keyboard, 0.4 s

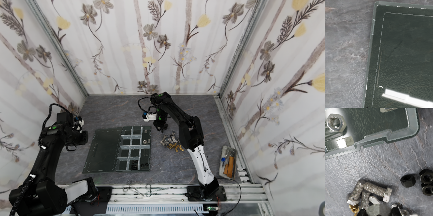R -22 784 484, -11 98 -15, 27 17 95, 23. L -441 725 366, -5 95 32, 99 0 17, 20. Camera 887, 0 77 64, 100 0 0

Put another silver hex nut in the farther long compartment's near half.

R> a47 r2 s31 k4 q5 j5 x23 L> x1
